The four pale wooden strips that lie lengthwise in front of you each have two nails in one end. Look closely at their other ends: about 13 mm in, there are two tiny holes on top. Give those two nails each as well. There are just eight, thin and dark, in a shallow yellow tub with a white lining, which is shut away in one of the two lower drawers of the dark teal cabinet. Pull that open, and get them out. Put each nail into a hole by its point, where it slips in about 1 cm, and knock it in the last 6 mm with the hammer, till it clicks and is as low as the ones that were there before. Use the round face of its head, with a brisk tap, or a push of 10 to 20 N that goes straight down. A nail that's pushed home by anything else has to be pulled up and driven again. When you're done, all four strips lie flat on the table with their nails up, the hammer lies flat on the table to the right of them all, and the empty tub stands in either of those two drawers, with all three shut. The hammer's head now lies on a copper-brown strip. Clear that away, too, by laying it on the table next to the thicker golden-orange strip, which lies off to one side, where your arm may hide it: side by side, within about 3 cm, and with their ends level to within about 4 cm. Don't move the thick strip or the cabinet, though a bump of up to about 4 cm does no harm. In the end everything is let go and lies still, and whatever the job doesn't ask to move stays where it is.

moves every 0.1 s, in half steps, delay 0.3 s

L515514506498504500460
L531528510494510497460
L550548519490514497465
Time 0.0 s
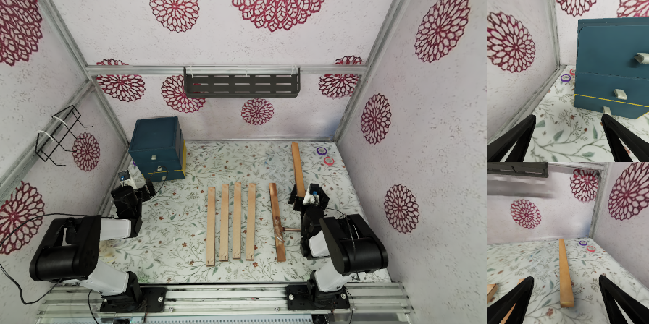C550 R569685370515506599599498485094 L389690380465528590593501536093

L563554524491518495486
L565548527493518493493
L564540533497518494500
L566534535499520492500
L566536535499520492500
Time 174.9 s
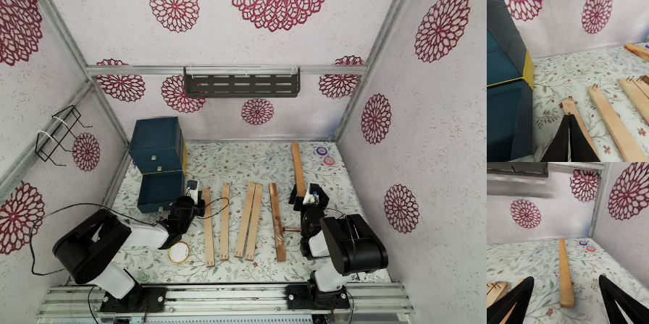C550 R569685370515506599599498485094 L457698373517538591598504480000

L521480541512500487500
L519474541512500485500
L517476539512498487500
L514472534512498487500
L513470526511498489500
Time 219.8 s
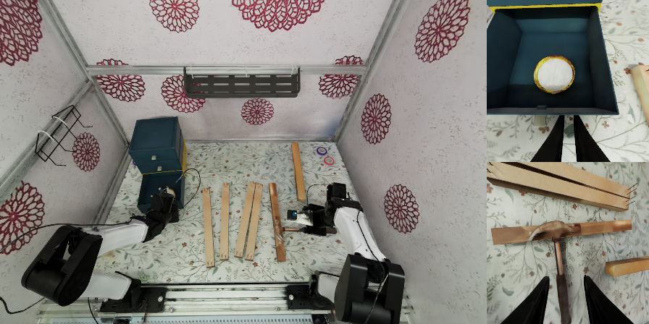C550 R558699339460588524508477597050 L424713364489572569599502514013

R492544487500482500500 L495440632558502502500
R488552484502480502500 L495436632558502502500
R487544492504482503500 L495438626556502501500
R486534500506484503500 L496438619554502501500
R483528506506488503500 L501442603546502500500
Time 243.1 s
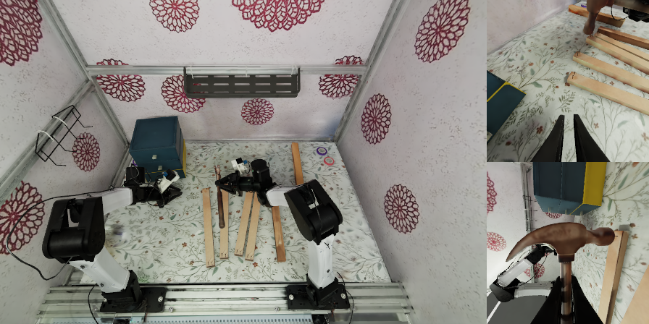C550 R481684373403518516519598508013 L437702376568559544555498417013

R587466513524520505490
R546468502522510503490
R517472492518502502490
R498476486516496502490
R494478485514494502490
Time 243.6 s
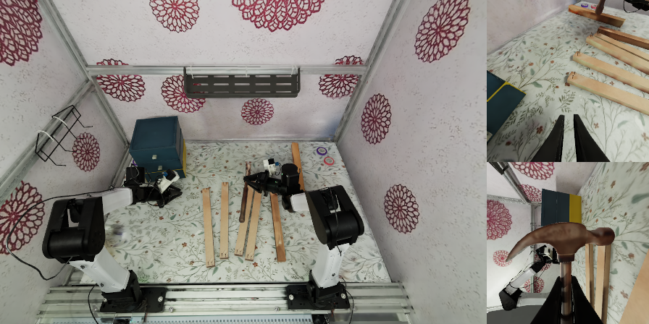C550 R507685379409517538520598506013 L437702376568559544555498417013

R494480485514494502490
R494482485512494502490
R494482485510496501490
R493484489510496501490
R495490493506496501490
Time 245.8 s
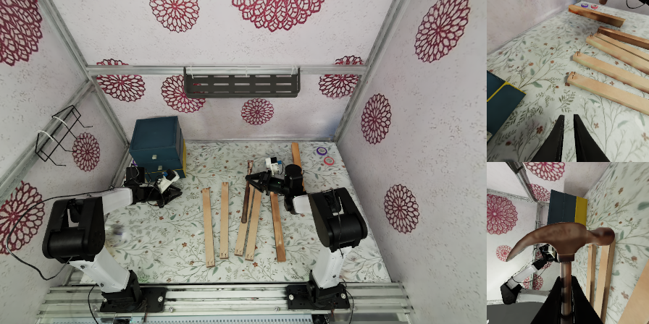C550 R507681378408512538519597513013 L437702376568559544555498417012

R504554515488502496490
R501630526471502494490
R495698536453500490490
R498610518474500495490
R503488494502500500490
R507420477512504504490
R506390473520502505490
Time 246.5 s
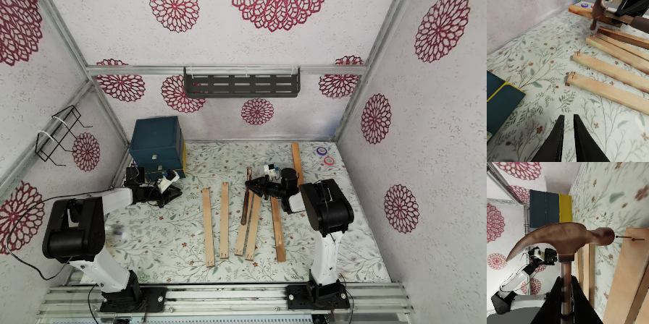C550 R507698381409520535521598502013 L437702376568559544555498417012

R513398479518500504490
R523428481508500503490
R548466472490500499490
R569488463476498497490
R570498457472496496490
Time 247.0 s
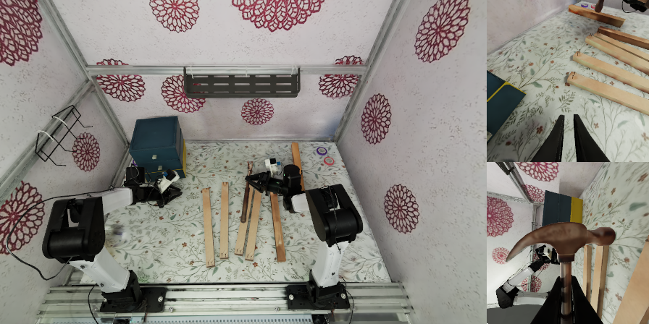C550 R508684380409514538520597512013 L437702376568559544555498417012

R559500453474494497490
R528510457480490497490
R507518463484490500490
R494518469488488500490
R493512475492490503490
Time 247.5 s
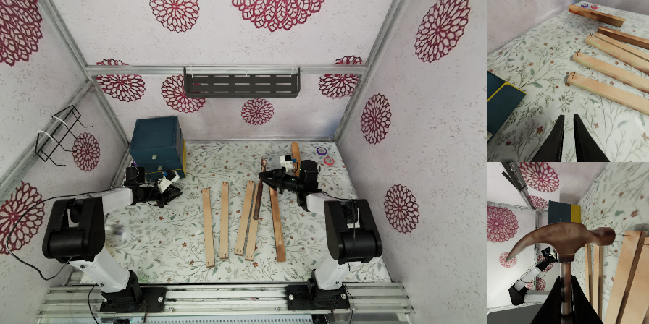C550 R521677377411518542522597505013 L437702376568559544555498417012

R495508479496492503490
R494504481497492504490
R494504483498492502490
R495498489
R497496494
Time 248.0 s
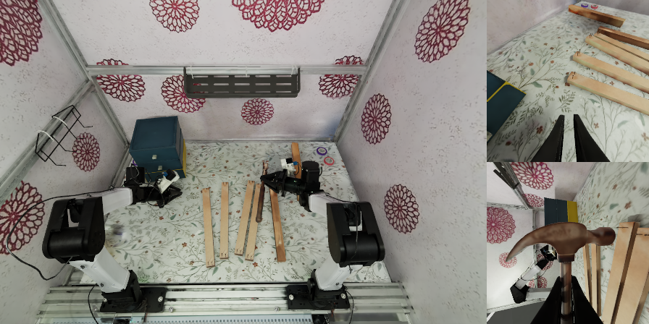C550 R522680374410521539522597499013 L437702376568559544555498417012

R498496498
hold
hold
hold
hold
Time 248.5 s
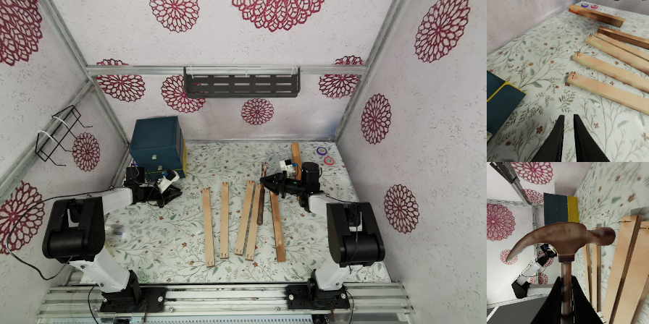C550 R521679373409520536522598500013 L437702376568559544555498417012

R517502506497510490490
R535504511495520479490
R564510521489536460490
R587518532487548446490
R609532531483554431490
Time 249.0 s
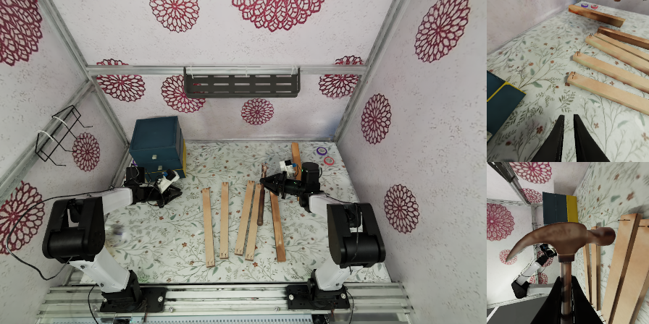C550 R522680372410522536523597499013 L437702376568559544555498417012

R621548518476554424490
R631566497467550417490
R640574480461544414490
R644574461457536410490
R648570447455530409490
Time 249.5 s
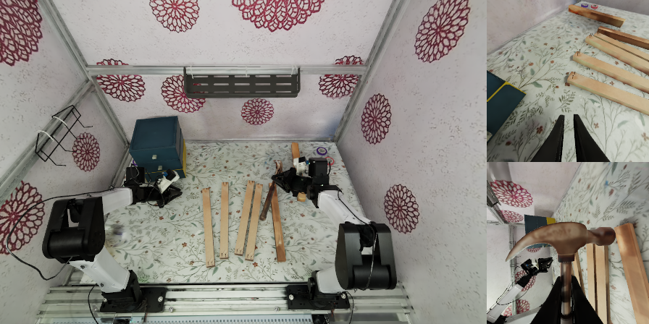C550 R536679375433550554551585485013 L437702376568559544555498417012

R648560433453520409490
R649552425451514409490
R648544415448508408490
R647542406441504410490
R635546409442504418490
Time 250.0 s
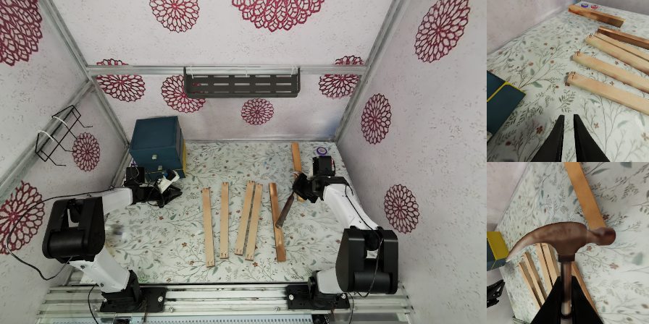C550 R559689368476585547580545460013 L437702376568559544555498417012

R626550414443504424490
R600556430454504439490
R580560442462504453490
R559572451470506466490
R548580460475508473490
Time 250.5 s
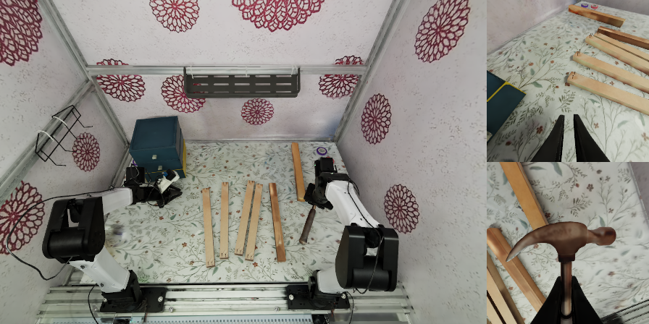C550 R578694357514595526590498457013 L437702376568559544555498417012

R540580471483510478490
R537576477485510480490
R535564480488510480490
R535554482488510480490
R535548480488510482490
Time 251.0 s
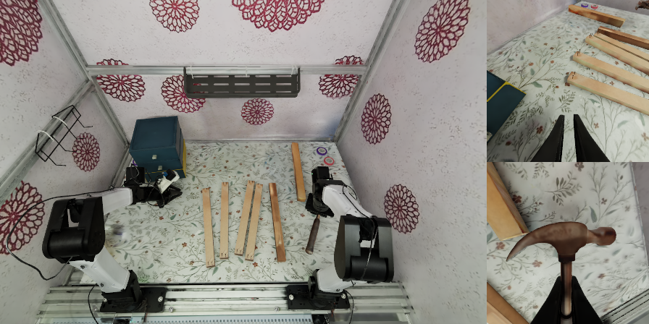C550 R582705352523596518590485460013 L437702376568559544555498417012

R533548476486510482490
R532550472486510482490
R532552468484510482490
R533542466484510482490
R532530468484510482490
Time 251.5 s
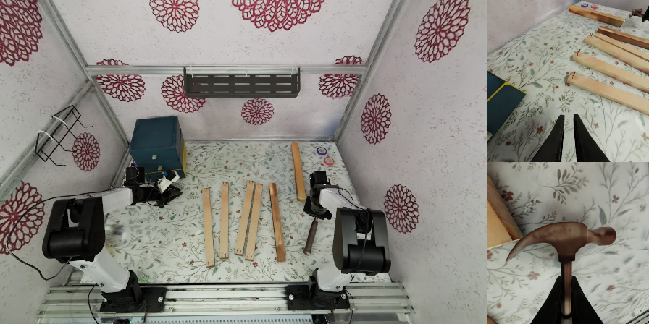C550 R582712354524595519590486460013 L437702376568559544555498417012

R532522468484510482490
R532520468484510482490
R531522466482510482490
R531522464482510482490
R529518465484510484490
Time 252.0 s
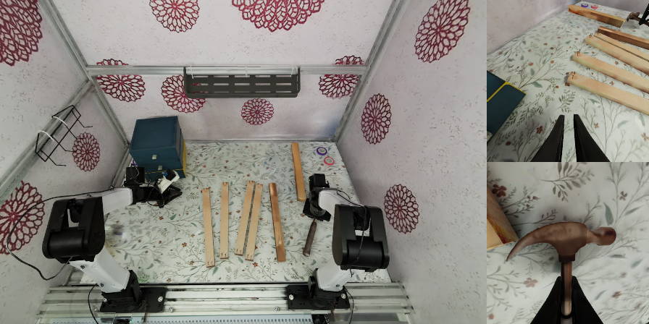C550 R582716354524595520590486459013 L437702376568559544555498417012

R524510471488508486490
R519502480491506489490
R514500488495506493490
R509500491497504496490
R505500495
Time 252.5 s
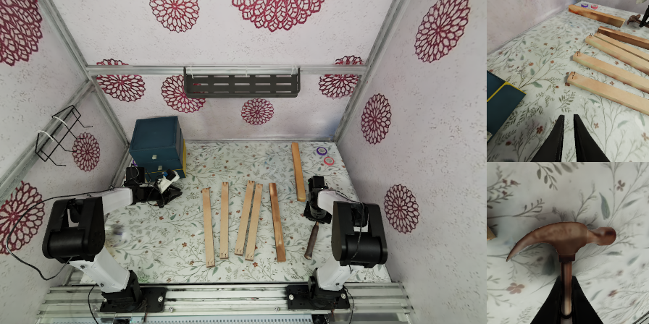C550 R585718351530594514588478459013 L437702376568559544555498417012

hold
hold
hold
hold
R498500502500500502540
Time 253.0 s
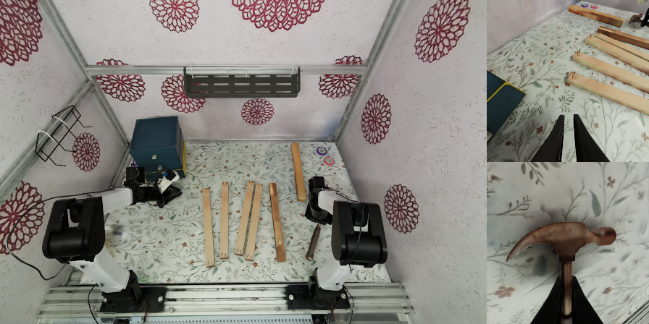C550 R587718350532594512587475457013 L437702376568559544555498417012

R498500502500500502540
R496500501500498502532
R492502503
R490504501501498506500
R490504503501498506500
R490504503501498506500
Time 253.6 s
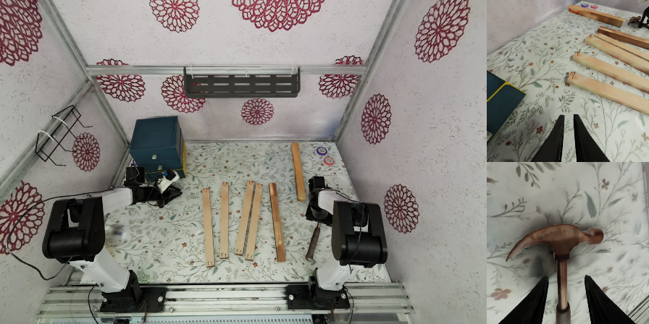C550 R588717350535593511586473457054 L437702376568559544555498417012

R490504499499498506500
R492504499
R492504497
R492480497
R494458497
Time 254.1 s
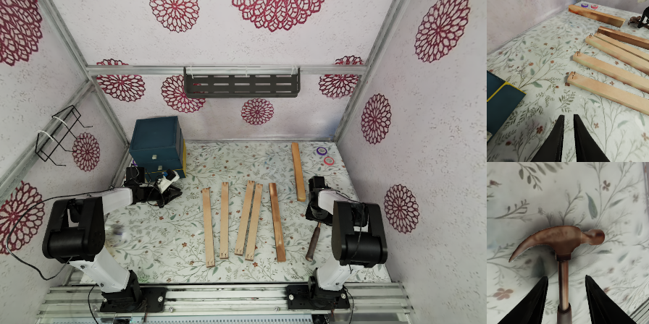C550 R587717350534593512586474457054 L437702376568559544555498417012

R496426499
R500402500
R485402494500492500500
R468416484497486504500
R425442476499470510500
R386460479502456516500
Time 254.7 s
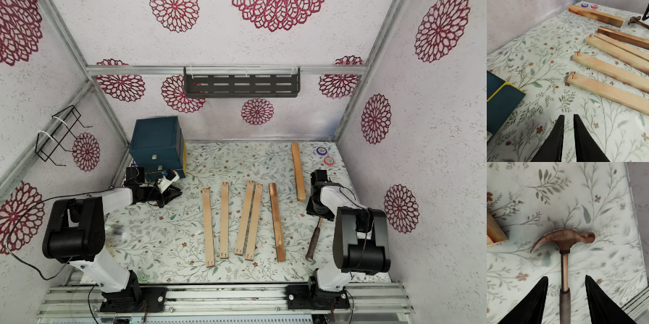C550 R586707353531594515587478456054 L437702376568559544555498417012

R359468483508444519500
R353476485509442521500
R365492482506448519500
R377504484506454519500
R403524489504468513500
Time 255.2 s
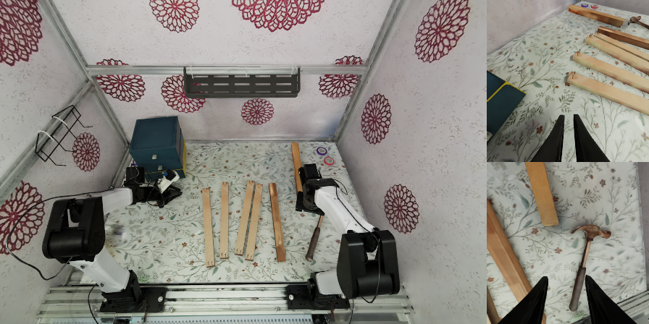C550 R567696352517595527597489478054 L437702376568559544555498417012

R420534494507478509500
R439542500507490505500
R451548504506498503500
R473538508
R489522509
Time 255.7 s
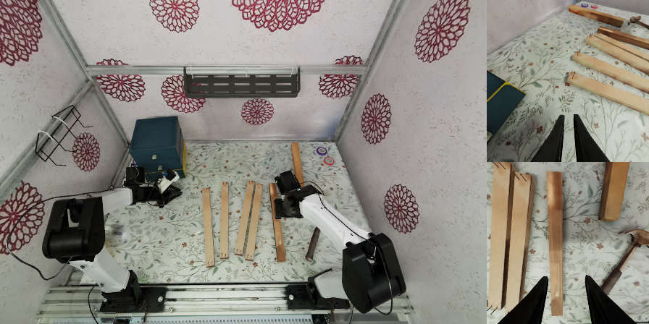C550 R545698349500595532600499505054 L437702376568559544555498417012

R501506510506504499500
R503504506
R504506503
R506506501
R506504501
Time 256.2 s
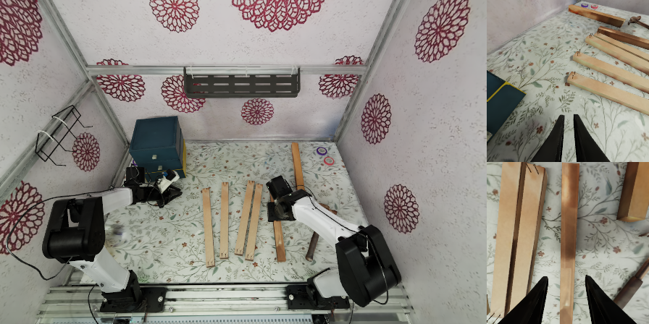C550 R539703350497594533600501506054 L437702376568559544555498417012

R504502503
hold
hold
hold
hold
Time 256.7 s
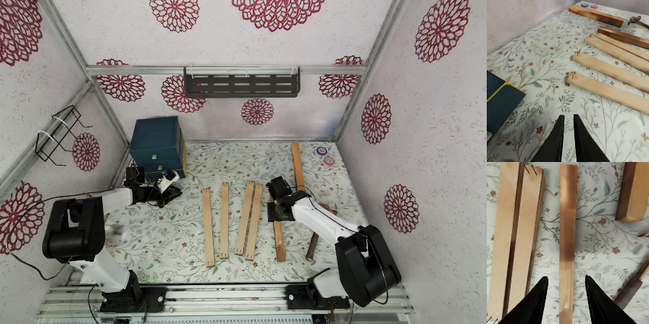C550 R540703350498594534600500506054 L437702376568559544555498417012

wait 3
R500520502
R501536506
R501550508498502502500
R498546514
R495532520
